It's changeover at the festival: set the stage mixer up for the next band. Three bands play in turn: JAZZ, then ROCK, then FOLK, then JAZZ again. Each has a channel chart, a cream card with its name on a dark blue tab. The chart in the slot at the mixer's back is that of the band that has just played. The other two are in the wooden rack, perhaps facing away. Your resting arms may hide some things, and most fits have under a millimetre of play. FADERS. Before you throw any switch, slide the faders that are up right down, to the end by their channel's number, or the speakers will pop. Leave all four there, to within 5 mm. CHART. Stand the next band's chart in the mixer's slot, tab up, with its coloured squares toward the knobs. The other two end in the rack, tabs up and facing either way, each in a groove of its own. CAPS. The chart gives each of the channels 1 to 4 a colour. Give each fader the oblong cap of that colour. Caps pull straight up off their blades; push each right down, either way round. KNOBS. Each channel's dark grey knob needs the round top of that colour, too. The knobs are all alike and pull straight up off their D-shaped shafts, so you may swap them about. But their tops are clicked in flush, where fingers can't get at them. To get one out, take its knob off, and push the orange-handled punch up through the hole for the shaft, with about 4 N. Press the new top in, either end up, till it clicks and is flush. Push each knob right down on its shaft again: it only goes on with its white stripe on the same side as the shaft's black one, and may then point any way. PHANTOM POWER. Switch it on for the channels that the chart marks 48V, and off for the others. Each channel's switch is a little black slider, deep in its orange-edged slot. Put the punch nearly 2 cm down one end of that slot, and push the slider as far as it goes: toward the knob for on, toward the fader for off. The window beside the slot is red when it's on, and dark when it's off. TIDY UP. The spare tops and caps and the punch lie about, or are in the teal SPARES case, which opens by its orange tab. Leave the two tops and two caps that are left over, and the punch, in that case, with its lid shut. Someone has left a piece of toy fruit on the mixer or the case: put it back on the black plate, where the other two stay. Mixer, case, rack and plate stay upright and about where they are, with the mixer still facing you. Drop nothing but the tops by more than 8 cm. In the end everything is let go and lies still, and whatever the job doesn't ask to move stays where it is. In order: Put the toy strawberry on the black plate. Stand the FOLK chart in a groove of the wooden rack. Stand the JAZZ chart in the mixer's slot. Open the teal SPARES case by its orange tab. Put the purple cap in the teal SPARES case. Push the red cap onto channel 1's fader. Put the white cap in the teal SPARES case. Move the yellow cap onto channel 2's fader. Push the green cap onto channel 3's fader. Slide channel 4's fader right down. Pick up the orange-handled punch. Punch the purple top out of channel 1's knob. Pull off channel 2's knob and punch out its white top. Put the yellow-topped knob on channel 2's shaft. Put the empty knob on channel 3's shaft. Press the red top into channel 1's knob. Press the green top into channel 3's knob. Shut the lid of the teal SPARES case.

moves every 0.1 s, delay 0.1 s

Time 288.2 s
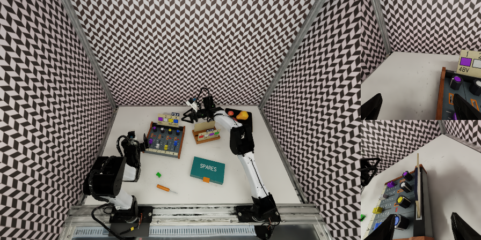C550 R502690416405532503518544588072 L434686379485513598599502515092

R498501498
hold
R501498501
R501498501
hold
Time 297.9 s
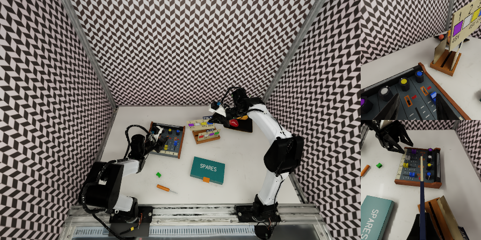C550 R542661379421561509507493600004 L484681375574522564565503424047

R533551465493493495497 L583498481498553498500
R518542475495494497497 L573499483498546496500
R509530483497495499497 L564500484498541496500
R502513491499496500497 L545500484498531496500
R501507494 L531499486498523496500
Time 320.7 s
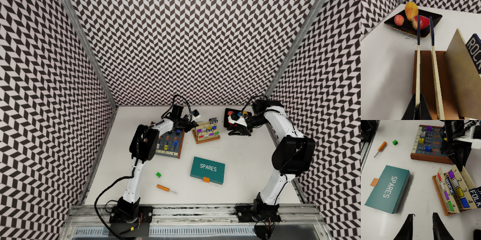C550 R562666370423564501500499600024 L527698405584550522526499403004

L499472500
L499470500
L500468499
L500470499502501498497
L500471498503501498497
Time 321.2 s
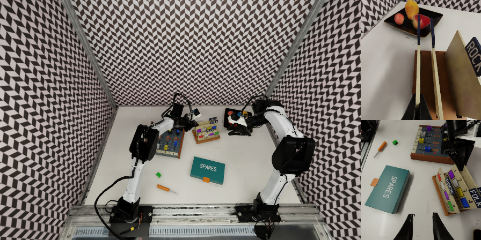C550 R562666370423564501500499600024 L527697405582553521526498404004

L500472498503501497497
L500473498503501497497
L500473498503501497497
L500473498503501497497
L500474498503501497497
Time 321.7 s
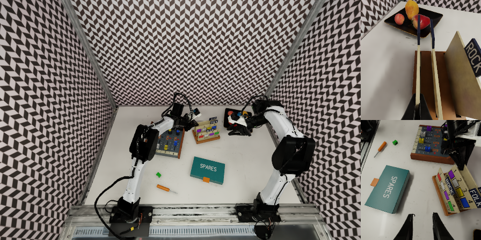C550 R562666370423564501500499600024 L527695405582553521526498404004

L501481499502501498497
L501491499
L501502498
L500507497
L500507497
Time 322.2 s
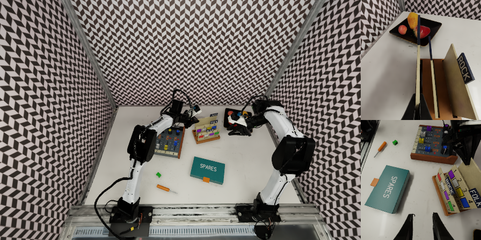C550 R562666370423564501500499600024 L527688406583550523526501403004

L500506498
L500506499
L500506499
L500506500
L500506500
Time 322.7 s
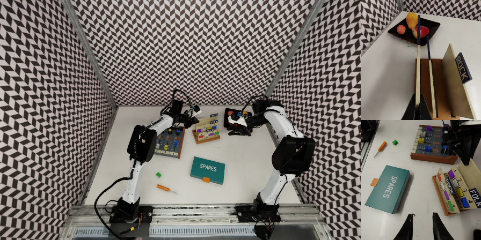C550 R562666370423564501500499600024 L527688405584550522525500403004

L500506500
L500506500
L500506500
L500505500
L500505500
L500505500
L500505500
L500504500
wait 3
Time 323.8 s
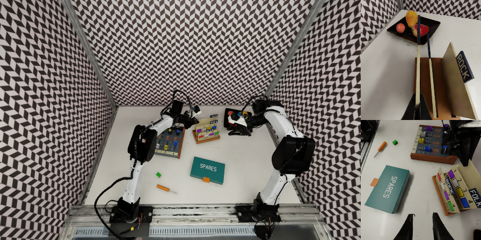C550 R562666370423564501500499600024 L528689405583551522525500403004

hold
R500500500500500500522 L501485505514502496497
R500500500500500500522 L502469511528504493497
R498498506495507501511 L496451504544507491497
R496497512490514502500 L491426498558509489497
R492491524484526509500 L483407484568509489497
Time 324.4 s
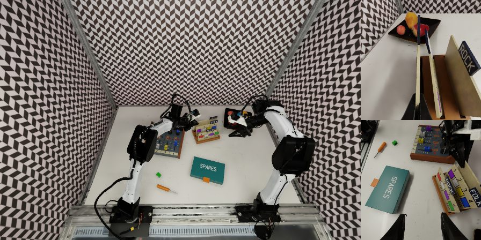C550 R562666371424564502504502600046 L526692403586543527521519404004

R488486534480535515500 L480394476575509488497
R484479532474541523500 L476398463576508490497
R481471526470543530500 L474407455575507491497
R479460517467541535500 L471424447567504494497
R478452511466538539500 L470436443561502495497
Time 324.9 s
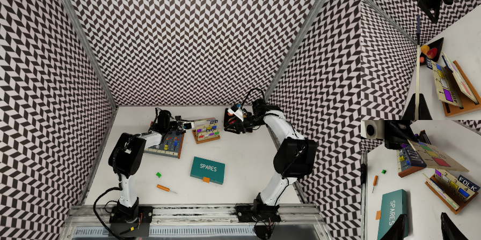C550 R560666379418555518542535584046 L517670390592513537515575436004

R477452502461534541500 L473447447553501496497
R476455493456530542500 L476454452547500497497
R475458483454525541500 L483461466537499498497
R473460475453522539500 L487466476529498498497
R472460472460516534500 L492470488521498497497
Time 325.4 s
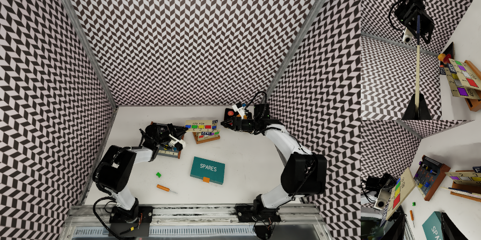C550 R553658376411533532543585529046 L508659370594492534514597482004

R472460472467511529500 L494477494514497497497
R473465480478507522500 L495482498509497498497
R477472489487504516500 L496485499506497498497
R483482496494503510500 L496486499505497498497
R488488500498503507500 L496486499505497498497
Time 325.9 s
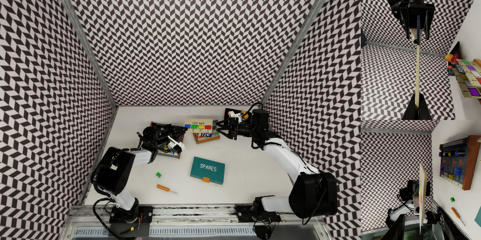C550 R543651367407522530522598495046 L508657369594489533515598490004

R494488502502503504500 L496487500504497498497
R497488502505503502500 L497491501502497498497
R499489502506503501500 L498496502
R499489502507502501500 L499500502
R499489501508502501500 L500501502
